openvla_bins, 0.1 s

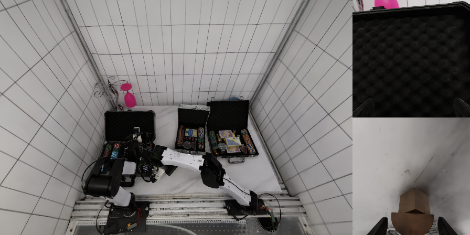R -38 291 853, 23 43 87, -72 -53 45, 59. L -238 111 918, -11 -60 79, 99 -3 11, 93. Camera 888, -1 -64 -77

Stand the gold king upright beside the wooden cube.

128 125 125 128 128 129 164 128 128 128 128 128 128 255
